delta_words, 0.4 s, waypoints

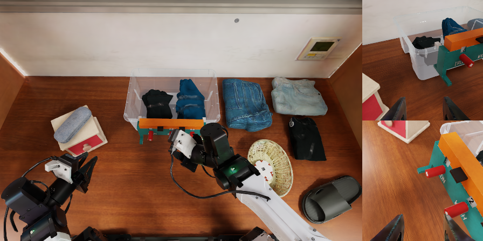R -17 612 229, -73 56 40, 39 -14 91, 32. L -280 601 189, 40 26 88, 91 -1 -41, 32. Camera 820, 1 88 47, 100 -1 0

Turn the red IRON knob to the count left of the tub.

R left 16 down 43 near 3 tipaway 1 cw 34 tipleft 6 close 1 L right 0 tipaway 0 close 1
